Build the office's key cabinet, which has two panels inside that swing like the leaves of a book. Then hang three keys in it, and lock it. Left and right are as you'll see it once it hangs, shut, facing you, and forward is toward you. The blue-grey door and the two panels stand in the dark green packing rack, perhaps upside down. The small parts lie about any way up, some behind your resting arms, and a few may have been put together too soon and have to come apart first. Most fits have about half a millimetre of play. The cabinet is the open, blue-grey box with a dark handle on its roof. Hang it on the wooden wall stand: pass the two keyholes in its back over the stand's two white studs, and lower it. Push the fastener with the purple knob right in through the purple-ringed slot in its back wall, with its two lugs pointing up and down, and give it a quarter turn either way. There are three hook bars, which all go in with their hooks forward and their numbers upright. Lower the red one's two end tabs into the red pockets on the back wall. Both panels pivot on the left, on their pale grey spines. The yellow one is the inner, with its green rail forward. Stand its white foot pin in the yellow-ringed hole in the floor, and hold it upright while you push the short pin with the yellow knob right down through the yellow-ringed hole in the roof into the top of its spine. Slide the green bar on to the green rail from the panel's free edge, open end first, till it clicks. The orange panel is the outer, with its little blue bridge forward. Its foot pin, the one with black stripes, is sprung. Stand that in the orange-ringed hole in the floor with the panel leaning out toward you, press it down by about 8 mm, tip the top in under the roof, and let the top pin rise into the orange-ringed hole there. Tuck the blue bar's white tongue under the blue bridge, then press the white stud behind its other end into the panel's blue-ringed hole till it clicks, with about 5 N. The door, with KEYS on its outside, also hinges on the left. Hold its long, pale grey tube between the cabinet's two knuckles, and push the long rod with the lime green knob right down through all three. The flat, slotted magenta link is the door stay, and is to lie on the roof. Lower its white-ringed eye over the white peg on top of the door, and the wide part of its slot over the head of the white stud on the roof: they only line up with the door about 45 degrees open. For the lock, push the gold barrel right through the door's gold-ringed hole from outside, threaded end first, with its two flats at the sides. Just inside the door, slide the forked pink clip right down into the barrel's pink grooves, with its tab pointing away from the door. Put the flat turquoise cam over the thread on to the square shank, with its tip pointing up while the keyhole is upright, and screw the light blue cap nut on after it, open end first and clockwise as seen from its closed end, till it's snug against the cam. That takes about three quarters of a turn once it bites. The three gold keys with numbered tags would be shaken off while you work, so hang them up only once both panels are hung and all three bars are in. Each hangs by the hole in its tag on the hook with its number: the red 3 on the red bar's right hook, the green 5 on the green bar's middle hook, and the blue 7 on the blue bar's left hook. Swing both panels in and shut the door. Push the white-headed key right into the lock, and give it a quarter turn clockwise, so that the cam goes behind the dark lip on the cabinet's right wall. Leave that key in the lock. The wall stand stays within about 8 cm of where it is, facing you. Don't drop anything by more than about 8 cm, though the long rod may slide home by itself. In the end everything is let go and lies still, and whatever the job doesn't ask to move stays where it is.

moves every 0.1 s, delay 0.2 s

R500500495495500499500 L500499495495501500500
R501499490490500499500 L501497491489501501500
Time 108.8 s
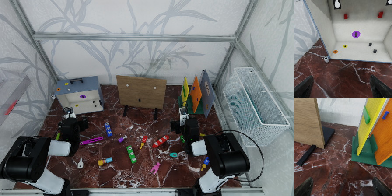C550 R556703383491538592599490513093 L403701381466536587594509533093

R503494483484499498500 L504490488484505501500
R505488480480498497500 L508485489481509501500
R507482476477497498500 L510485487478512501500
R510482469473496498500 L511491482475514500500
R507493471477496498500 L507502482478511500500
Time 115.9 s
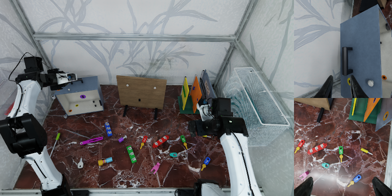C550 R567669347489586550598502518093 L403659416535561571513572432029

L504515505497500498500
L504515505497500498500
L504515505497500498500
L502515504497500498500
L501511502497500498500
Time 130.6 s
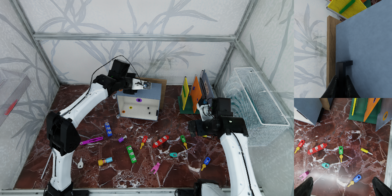C550 R567669347489586550598502518093 L499658405557560556491572431014

L501497498
L500498499499500499490
L499498500498500499490
L499498502
L500498504
L501495507
L501494510
L501496513501500498490
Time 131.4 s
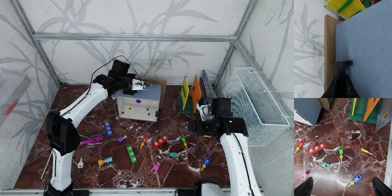C550 R567669347489586550598502518093 L499658405556562555491571430014

L501499513
L501501511
L501502511
L501502511
L501501511
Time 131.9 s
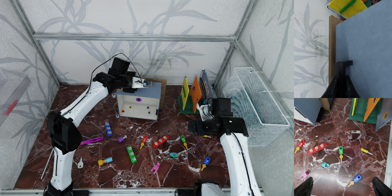C550 R567669347489586550598502518093 L499657406556561555491571430014

L501501511
L501501511
L501501510
L500499507
L499497502
L500497501
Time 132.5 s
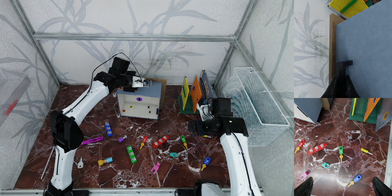C550 R567669347489586550598502518093 L499658409557561555492571430014

L500497501
L502502498
L504507496499501500490
L505511494498502501490
L505516493497502501490
L505520492497502501490
L504523492496502502490
L503521492496501502490
L502517491496501502490
L502519491496501502490
L502522491495501503490
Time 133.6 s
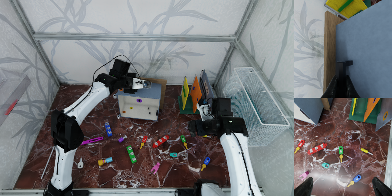C550 R567669347489586550598502518093 L499661409557562554491570429014

L502525490494501503490
L501527490494501504490
L501527490494501504490
L502526490494501504490
L502526490493501504490
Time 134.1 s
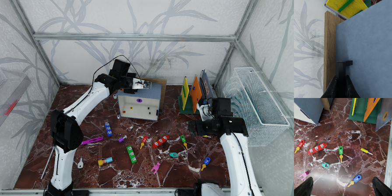C550 R567669347489586550598502518093 L499661408558561554491570430014

L501526490493501504490
L501526490493501504490
L502526490493501504490
L501526490493501504490
L501526491493501504490
L500517493496500502514
L499508496498500501513
L499505497499500501511
L497505493497500502500
L497505493496500502500
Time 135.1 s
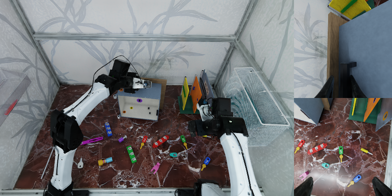C550 R567669347489586550598502518093 L500660410559559556492573432026

L497505493496500502500
L497505493496500502500
L497505493496500502500
L497505493496500502500
L497505493496500502500
L497505494497500502500
L497505494497500502500
L497505494497500502500
L497505494497500502500
L498505495497500502500
L498503496
L499502498
hold
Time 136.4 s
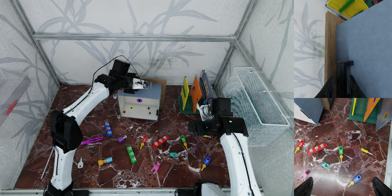C550 R567669347489586550598502518093 L499661408558561554491571430026

hold
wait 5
L497498497
L494495493
L489491487499501500500
L485491482
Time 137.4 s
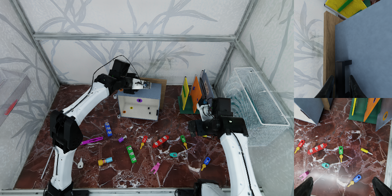C550 R567669347489586550598502518093 L499660408558561554491571430026

L491488472496503495500
L498487464494505490500
L504497465492505488500
L507504473492504487500
L508512481492503489500
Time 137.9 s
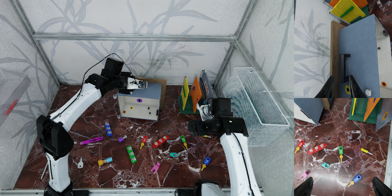C550 R567669347489586550598502518093 L495650397562557553493572430026

L508516487492503491500
L508515489493503492500
L507511489495502492500
L506508489496502493500
L506507489496502493500
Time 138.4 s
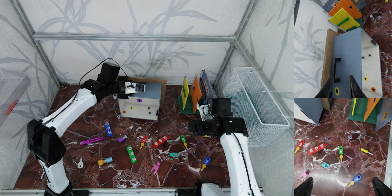C550 R567669347489586550598502518093 L495653391568555548498567426026

L506507491496502493500
L506509493496502495500
L505509495496502496500
L505508497496501497500
L504509497496501498500
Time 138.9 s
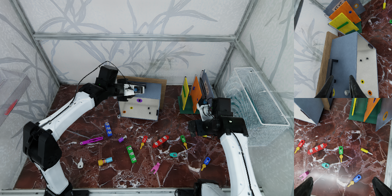C550 R567669347489586550598502518093 L495652389571552548501567426026

L504510497496501498500
L504510497496501498500
L503509498497501499500
L502506498
L502503500
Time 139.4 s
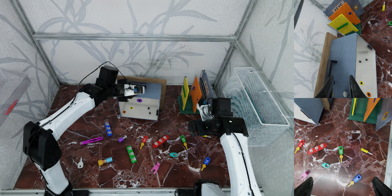C550 R567669347489586550598502518093 L496653389572552546502565424026

L501503500
L500503500
L500503501
L500503501
L500502501
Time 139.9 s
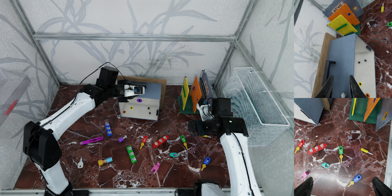C550 R567669347489586550598502518093 L496654388572552546502565424026

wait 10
L498513491496500494514
L496524482493499488514
L495523480493499488508
L495512484495497484500
L494500491499495481500
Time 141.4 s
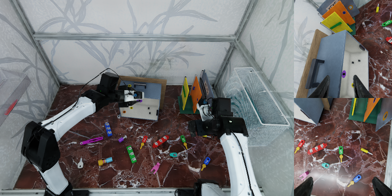C550 R567669347489586550598502518093 L495668383573555540503556417040

L492501492499495481500
L491507492498494481500
L490509494499493481500
L489510493499493481500
L486509493499493481500
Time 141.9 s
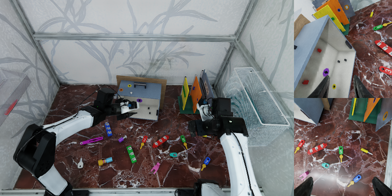C550 R567669347489586550598502518093 L491680378579546540517546413040

L485506493500492481500
L484508492499492481500
L490498495501494485500
L489499495501494486500
L486505493499493487500
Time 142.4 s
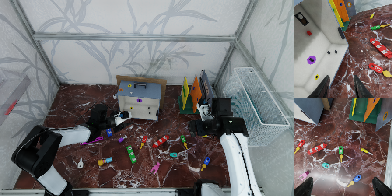C550 R567669347489586550598502518093 L485693372581538544532534412040

L480519487495491488500
L484516491496493491500
L484512492496492491500
L481509491497491490500
L476517486495489490500
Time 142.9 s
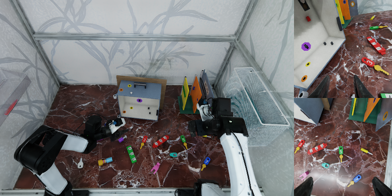C550 R567669347489586550598502518093 L479701367581532548542524413040

L481513490496491492500
L481510492496490494500
L481506494497489494500
L478511491495489496500
L480515491494490497500
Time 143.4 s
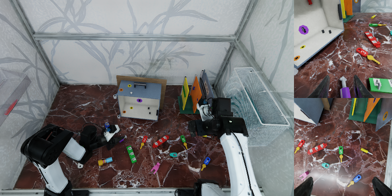C550 R567669347489586550598502518093 L472709360579532552551512415040

L486506497497492497500
L488503499498493498500
L489502499499493499500
L488504498498493499500
L489506498497494500500
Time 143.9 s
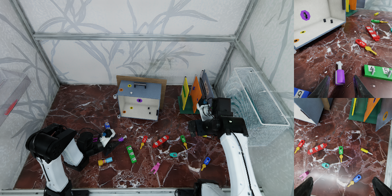C550 R567669347489586550598502518093 L467714355576535554557504418040

L489505499498494500500
L490504499498494500500
L490505498498494500500
L490505498498495500500
L491503500499495500500
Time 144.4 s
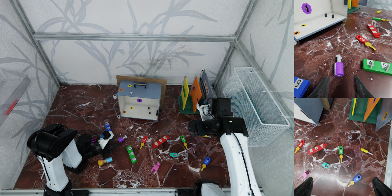C550 R567669347489586550598502518093 L465717353575537555559501419040

L493501502500496500500
L495499503501496500500
L495499503501496500500
L495499503500496500500
L495499503500497500500
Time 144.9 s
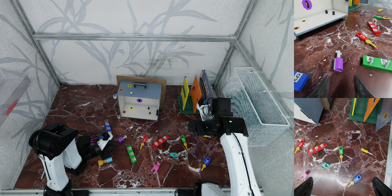C550 R567669347489586550598502518093 L464718352574538556560500420040

L496500502
L497499502
L498499501
hold
hold
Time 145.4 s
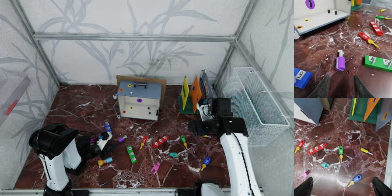C550 R567669347489586550598502518093 L463718353573538557562500422040

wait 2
L505502504
L510506507
L515508511
L516507513
L514504513
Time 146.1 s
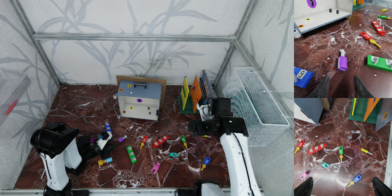C550 R567669347489586550598502518093 L464721354572539557563499422040

L510502511
L509503508
L509503507
L510504507
L510504508
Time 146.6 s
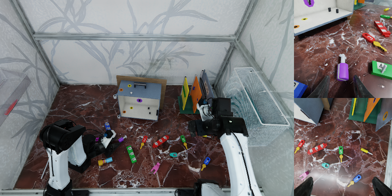C550 R567669347489586550598502518093 L467722357572538558563500422040

L509504507
L507503505
L505503502
L505502501
L505502501
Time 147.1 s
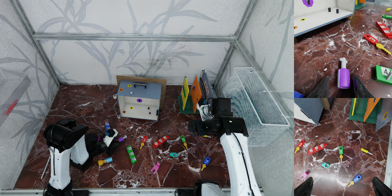C550 R567669347489586550598502518093 L469722359572538558563500423040

L505502501
L504502501
L503501501
L502500501
hold
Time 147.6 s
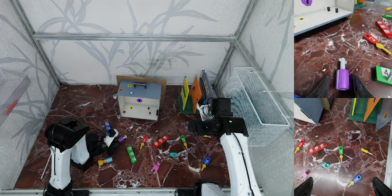C550 R567669347489586550598502518093 L470723359572538558563500422040

hold
hold
hold
L500500500501500500460
L500500500501500500460
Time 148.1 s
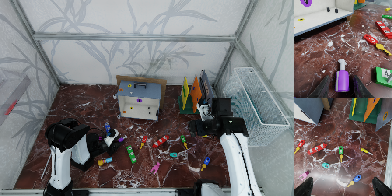C550 R567669347489586550598502518093 L470723360572538558563500422040

L500500500500500500482
L500499500500500500482
L500500500500500500482
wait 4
L499499497497500501490
L497499494494500503490
L496489506498495505490
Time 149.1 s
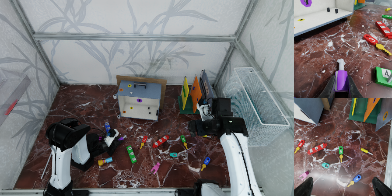C550 R567669347489586550598502518093 L470723360572538558563500422019

L494479518503491507490
L500481529506488510490
L506486537507486512490
L507495532506488512490
L507497532506486514490
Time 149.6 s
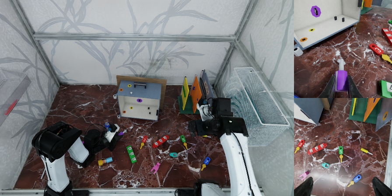C550 R567669347489586550598502518093 L472714367565537566569508428019

L506497535507483516490
L503498528506486513490
L503499527506485514490
L501503526505483516490
L505500530506481518490
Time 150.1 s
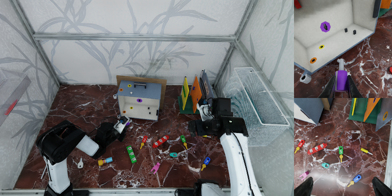C550 R567669347489586550598502518093 L479709378551536578576523440019

L507496530507480519490
L503498527506479520490
L499502525505478521490
L496504522504478522490
L496504520504478523490
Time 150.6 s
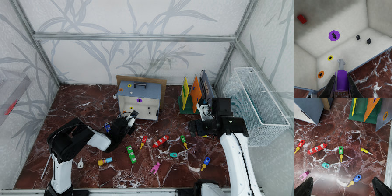C550 R567669347489586550598502518093 L487706389527535590582541460019

L496503518504478523490
L497503516504479523490
L500504516503481522490
L503505516502484521490
L498505511500488517490
